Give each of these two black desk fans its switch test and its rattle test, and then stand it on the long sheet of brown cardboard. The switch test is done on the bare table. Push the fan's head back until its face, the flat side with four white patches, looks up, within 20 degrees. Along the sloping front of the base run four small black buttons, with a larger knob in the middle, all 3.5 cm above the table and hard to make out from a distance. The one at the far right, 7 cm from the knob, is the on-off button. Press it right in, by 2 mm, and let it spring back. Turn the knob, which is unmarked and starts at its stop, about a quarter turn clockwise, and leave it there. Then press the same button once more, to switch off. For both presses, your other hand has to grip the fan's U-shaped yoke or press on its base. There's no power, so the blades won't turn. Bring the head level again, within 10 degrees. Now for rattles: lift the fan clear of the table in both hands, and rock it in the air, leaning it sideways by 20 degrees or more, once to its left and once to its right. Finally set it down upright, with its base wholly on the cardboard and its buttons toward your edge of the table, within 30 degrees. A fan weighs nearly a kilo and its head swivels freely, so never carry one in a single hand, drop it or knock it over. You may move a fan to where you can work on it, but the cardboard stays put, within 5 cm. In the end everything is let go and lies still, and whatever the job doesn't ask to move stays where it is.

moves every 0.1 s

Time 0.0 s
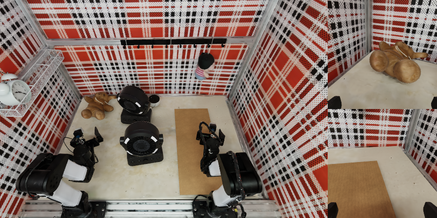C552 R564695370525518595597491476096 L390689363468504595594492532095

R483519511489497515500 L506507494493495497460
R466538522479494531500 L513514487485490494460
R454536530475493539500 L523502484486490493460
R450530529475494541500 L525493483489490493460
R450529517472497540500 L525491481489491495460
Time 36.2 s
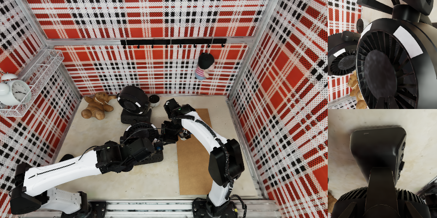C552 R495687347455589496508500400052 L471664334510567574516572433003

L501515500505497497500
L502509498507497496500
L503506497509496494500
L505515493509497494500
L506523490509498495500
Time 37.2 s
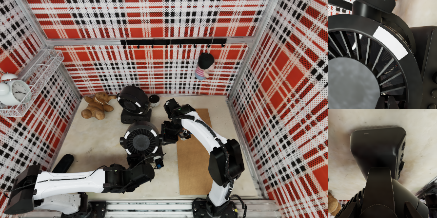C552 R495687347455589496508500400052 L472682328515551585520582447003

L502520512509499499500
L502517514509499499500
L502513516508498499500
L501508515507497499500
L498505514505497500500
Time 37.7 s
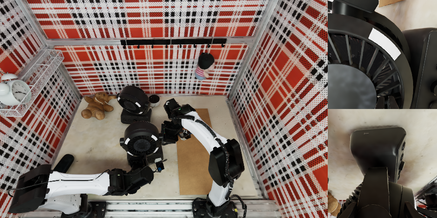C552 R495687347455589496508500400052 L473688330517545588519586452003

L495504513504496501500
L492506512504496501500
L491507513503495502500
L490508513503495502500
L489509513503494503500
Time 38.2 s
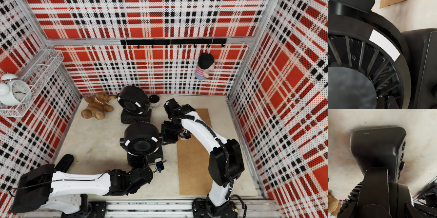C552 R495687347455589496508500400052 L473690331518543588519587454003

L489507512503494503500
L490505511502495503500
L490504509502495503500
L490503509502495503500
L490503509502495502500
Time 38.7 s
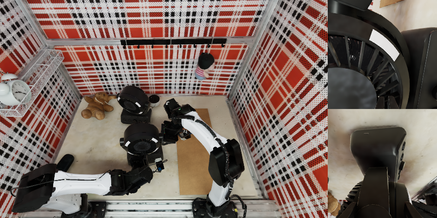C552 R495687347455589496508500400052 L473691332518543589519587454003

L490503509502495502500
L490503508502495502500
L492502506502496502500
L495499503502497501500
L497498501
